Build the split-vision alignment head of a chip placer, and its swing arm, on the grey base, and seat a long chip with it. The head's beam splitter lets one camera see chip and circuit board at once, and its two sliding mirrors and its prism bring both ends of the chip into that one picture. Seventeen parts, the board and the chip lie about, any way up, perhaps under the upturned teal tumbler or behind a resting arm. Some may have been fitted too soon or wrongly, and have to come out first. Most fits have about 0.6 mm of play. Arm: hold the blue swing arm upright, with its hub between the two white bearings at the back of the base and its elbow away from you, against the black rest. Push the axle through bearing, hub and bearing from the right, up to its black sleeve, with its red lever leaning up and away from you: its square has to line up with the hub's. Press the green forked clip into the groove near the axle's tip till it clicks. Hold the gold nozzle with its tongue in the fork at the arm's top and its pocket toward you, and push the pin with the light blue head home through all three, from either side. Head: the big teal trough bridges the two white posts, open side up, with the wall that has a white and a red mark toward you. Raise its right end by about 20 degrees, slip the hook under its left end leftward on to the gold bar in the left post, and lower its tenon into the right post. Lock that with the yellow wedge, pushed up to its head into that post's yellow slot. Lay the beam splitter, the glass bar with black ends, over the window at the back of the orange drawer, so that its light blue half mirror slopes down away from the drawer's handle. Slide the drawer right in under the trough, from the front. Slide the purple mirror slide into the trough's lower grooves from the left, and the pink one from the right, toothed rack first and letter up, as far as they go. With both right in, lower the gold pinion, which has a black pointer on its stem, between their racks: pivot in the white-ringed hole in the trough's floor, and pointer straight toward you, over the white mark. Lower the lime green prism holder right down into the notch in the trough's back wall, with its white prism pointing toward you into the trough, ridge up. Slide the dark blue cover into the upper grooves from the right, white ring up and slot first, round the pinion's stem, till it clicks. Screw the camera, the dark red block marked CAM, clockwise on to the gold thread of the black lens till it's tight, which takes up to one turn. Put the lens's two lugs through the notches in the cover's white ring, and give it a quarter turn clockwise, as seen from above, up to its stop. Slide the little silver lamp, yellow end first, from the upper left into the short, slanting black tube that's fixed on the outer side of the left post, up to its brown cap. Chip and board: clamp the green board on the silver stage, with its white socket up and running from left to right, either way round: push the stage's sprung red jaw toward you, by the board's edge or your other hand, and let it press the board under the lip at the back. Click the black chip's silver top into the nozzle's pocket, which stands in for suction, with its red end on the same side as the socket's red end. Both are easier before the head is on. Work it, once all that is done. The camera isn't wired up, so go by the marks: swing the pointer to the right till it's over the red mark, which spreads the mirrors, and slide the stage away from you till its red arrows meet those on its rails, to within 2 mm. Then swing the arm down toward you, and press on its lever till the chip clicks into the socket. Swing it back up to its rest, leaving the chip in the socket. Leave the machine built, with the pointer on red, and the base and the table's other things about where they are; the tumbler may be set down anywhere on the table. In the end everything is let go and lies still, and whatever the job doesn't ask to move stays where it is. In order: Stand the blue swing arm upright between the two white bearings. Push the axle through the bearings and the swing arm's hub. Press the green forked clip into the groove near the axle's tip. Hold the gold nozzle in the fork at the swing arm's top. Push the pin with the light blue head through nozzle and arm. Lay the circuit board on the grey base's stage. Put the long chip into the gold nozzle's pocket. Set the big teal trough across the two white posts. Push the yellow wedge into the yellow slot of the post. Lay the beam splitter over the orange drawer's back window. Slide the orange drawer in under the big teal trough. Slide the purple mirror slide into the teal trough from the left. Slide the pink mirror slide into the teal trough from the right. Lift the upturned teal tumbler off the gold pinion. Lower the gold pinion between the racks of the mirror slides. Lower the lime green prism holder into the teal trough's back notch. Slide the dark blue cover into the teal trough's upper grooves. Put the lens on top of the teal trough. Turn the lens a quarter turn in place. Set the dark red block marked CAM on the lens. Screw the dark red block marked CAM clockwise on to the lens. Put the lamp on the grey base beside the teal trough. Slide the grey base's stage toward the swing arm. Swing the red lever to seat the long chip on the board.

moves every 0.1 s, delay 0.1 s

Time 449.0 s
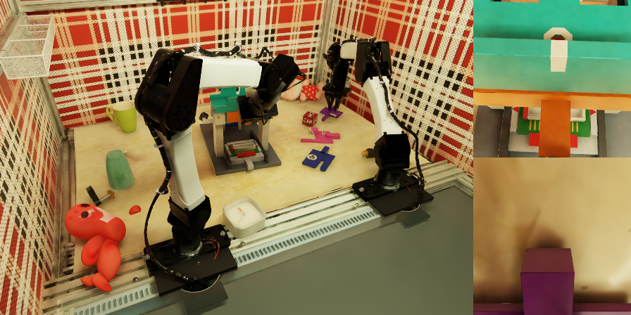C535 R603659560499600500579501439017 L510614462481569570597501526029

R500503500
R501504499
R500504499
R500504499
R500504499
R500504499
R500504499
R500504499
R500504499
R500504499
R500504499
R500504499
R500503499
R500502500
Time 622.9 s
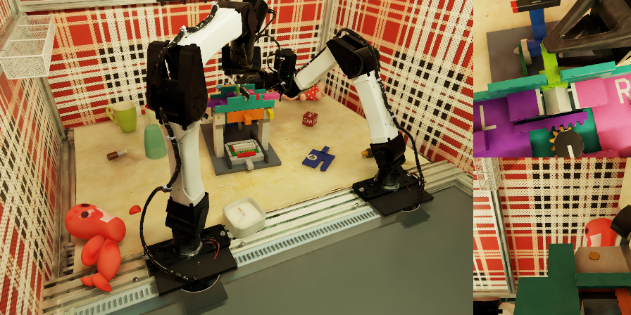C535 R501608500413499450499600499036 L503589477497576565600501504041

R515496503 L516492476501505500506
R513495502 L521488465501507500500
R513494502 L522494458502507499507
R513494502 L518503457501505500507
R513494502 L516513460500504500500
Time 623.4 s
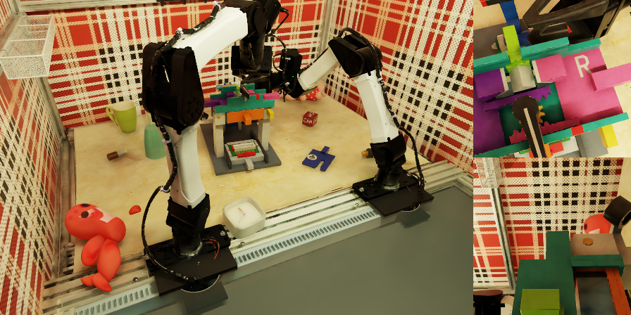C535 R506609502414499450500600499036 L512587466504575567600500493053

R509487504503501502500 L519518466501504500507
R505480505505502503500 L519521469502504500507
R502474506507503505500 L519520472503504499500
R500464510510504507500 L520518473504503498507
R499457514512506508500 L520518474504503497507
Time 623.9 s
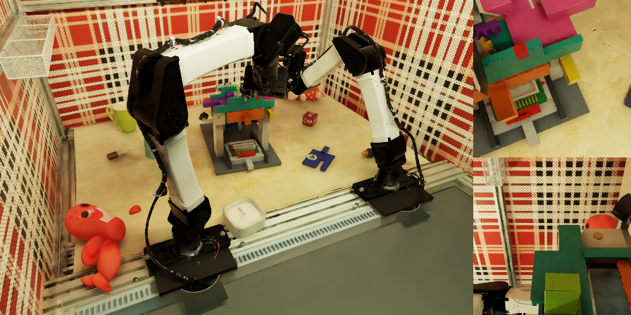C535 R508604503413499450497600503036 L522596452509575565599502483062

R499453516513507509500 L520518475504503497500
R503456516514509509500 L520520476504503497506
R506462515515510508500 L521521478504503497506
R509470514514510507500 L521522479504503497500
R512475513515510506500 L522525486504503497507
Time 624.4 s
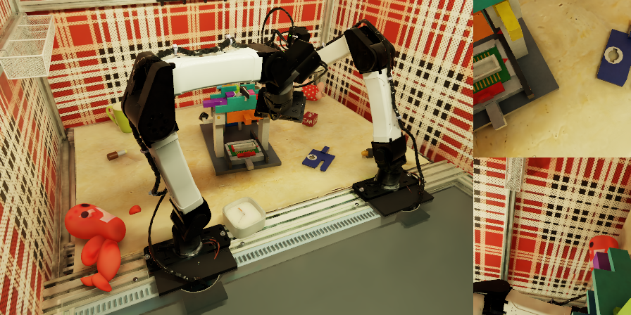C535 R510589507410498456488597520036 L532606441516574565596502474070

R514480512516511506500 L523527493504504497507
R515483510516511505500 L523528498504504497500
R516485508517511504500 L524532507504504498507
R517489506517510503500 L525534514503505499507
R518493505516510502500 L524534519503506499500
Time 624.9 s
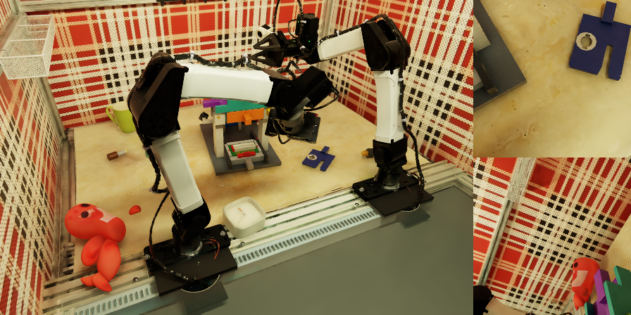C535 R516580509406500465484590541036 L541618439522572566595501468083

R519497504516509501500 L525532522503508498507
R520500503516509500500 L524532524503508498507
R519501502516509499500 L524531525503509498500
R520502500516508499500 L525531524502510498500
R521503498516508498500 L525532524502511498500
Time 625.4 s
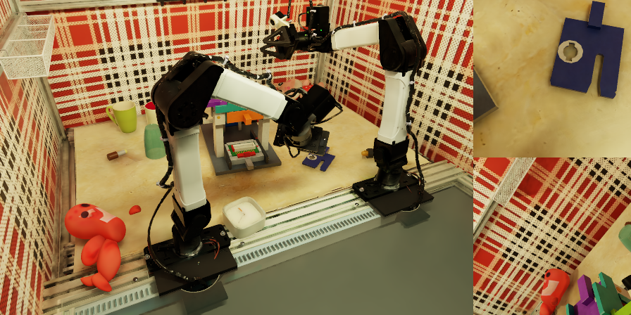C535 R522576509404503474487580559036 L549630447526570566593502462089

R521504497516507498500 L525531524502511498500
R522505495516507497500 L525532523502511498500
R523506494517506497500 L525532523502511498500
R522508493516506496500 L524529522502511497500
R526509490519506495500 L525524523503510497500
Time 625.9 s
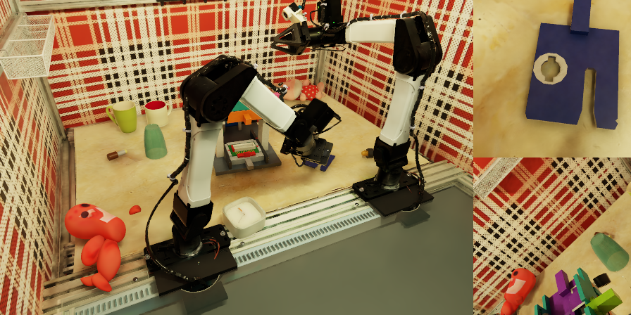C535 R531573507402509483493564576036 L557644456531570564589503454089

R529510486521506494500 L526518524504510496500
R533511481523505493500 L522506518504508495500
R534512478524504492500 L515499511503506496500
R534516474524502490500 L509494505502504496500
R534520472523501489500 L507494503501503497500
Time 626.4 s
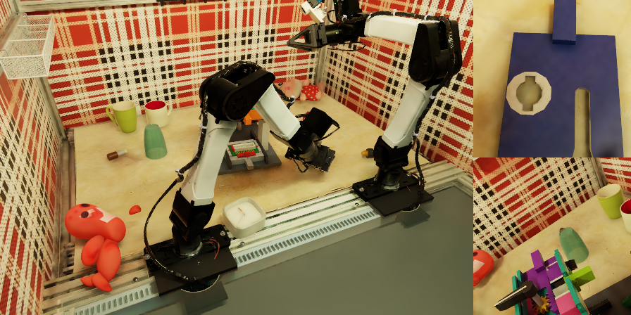C535 R542572500402518494502539592036 L562652462537569562585502447089

R533524469522500488500 L505496502501502498500
R533525467521499488500 L504497502
R523522475514498490500 L503497502
R522522474513497490500 L502499502
R523524472513496489500
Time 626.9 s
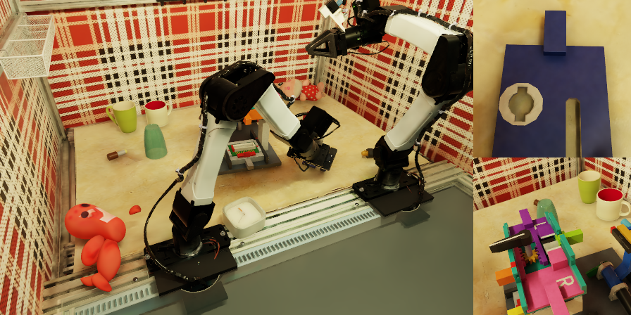C535 R554575488405530502504506600036 L564651463540567562584501446089

R521521475510497491500
R520519472510496491500
R517519473508496492500
R516520475507496492500
R514518477505496493500
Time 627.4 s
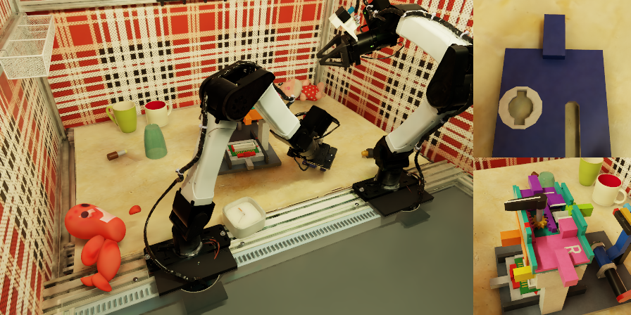C535 R561578479407537505501489599036 L564651463540567562584501445089

R510515484502497494500
R508514487500497495500
R507514488499498496500
R507513488499498496500
R507511488499498497500
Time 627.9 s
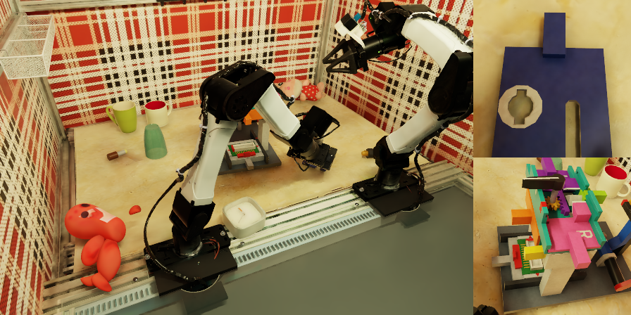C535 R564581474409542506497479598036 L564651463540568562584501445089

R506510489498498497500
R506510489498498497500
R505510489498498497500
R504509491497499498500
R503508493495500498500
